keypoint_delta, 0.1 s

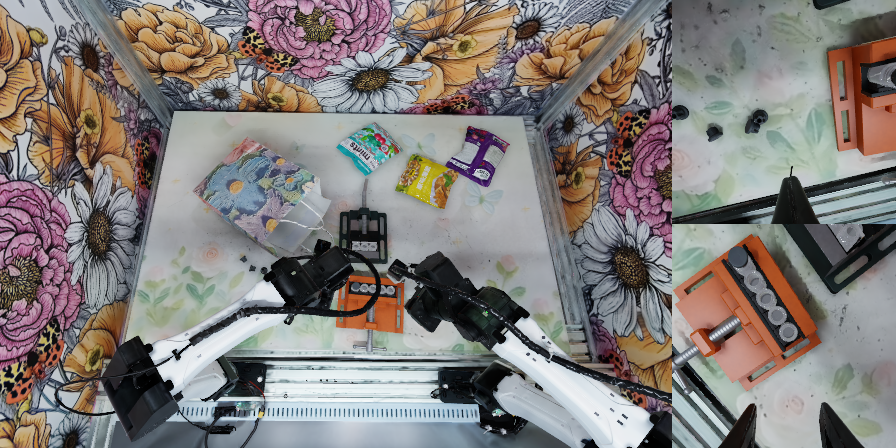R 181 782 117, -26 94 22, 63 -1 78, 41. L -46 796 125, 4 99 11, 95 -1 -30, 0. Camera 912, 1 94 35, 100 -1 0

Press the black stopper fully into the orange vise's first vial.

R543505479476488506478490516 L533502511497500495497500494
